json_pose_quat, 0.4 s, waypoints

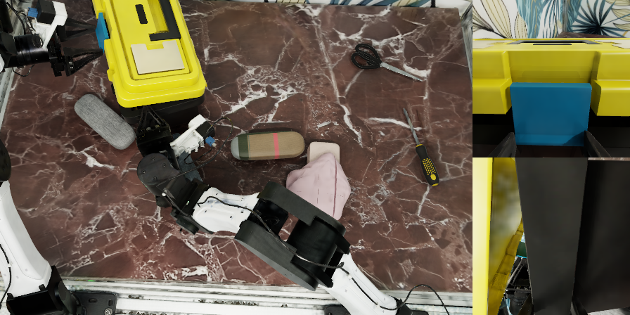R 377 162 116, 93 35 -11, -10 -3 -99, 30. L 518 287 159, 37 -90 -23, -93 -38 -1, 60. Camera 18 -37 891, 34 2 -94, 5 -100 -1
{"right": {"position": [0.377, 0.162, 0.116], "rotation": [0.551, -0.610, 0.425, -0.379], "gripper": 0.030}, "left": {"position": [0.518, 0.287, 0.159], "rotation": [0.343, 0.649, -0.440, 0.517], "gripper": 0.060}}

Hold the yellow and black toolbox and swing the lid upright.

{"right": {"position": [0.378, 0.160, 0.117], "rotation": [0.553, -0.612, 0.421, -0.377], "gripper": 0.028}, "left": {"position": [0.519, 0.282, 0.179], "rotation": [0.341, 0.651, -0.442, 0.515], "gripper": 0.057}}
